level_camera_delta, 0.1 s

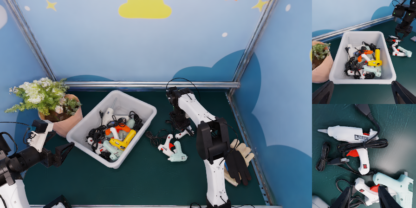R 136 797 530, 12 99 2, 46 -4 -89, 45. L -327 571 323, 45 43 79, 87 -1 -49, 91. Camera 895, 1 76 65, 100 -1 0

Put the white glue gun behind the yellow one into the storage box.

R500504499500500500499 L500500500500500500501
